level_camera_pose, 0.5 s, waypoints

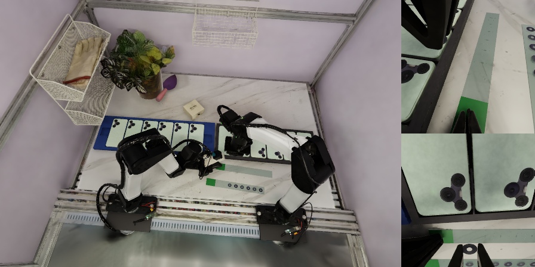R 168 850 380, 0 100 0, 99 0 -15, 13. L 105 906 347, 87 48 9, 10 1 -99, 2. Camera 919, 2 87 49, 100 -2 0
R542712345500600500599500485013 L526726337587548509510501401002

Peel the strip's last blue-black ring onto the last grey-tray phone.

R539713353499600499599501485006 L525728336586550509511500401002
